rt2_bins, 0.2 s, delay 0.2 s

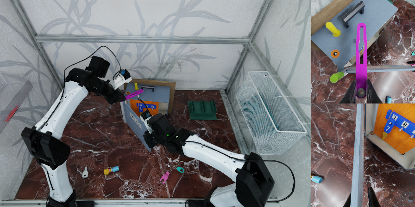R 283 -27 186, 57 44 -70, 62 -79 0, 14. L 404 93 295, 32 -50 -80, -81 -58 3, 16. Camera -151 -43 902, 65 -2 -76, -1 -100 2

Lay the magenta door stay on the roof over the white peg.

0 128 128 128 128 128 128 216 130 125 125 128 127 127 255
